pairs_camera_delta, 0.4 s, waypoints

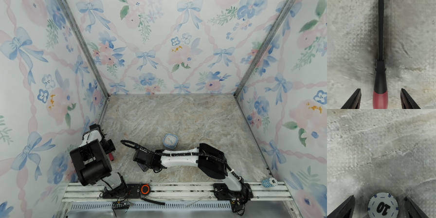R -115 319 843, -36 28 89, 69 -56 45, 61. L -348 282 866, 0 63 78, 83 -44 35, 52. Camera 875, 0 -63 -77

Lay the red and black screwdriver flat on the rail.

R: position x=+7 y=+8 z=+6 rotation rx=-0.5 ry=+1.1 rz=-1.0 grip=-13 | L: position x=+4 y=+9 z=+0 rotation rx=-0.9 ry=+0.5 rz=-0.1 grip=-12
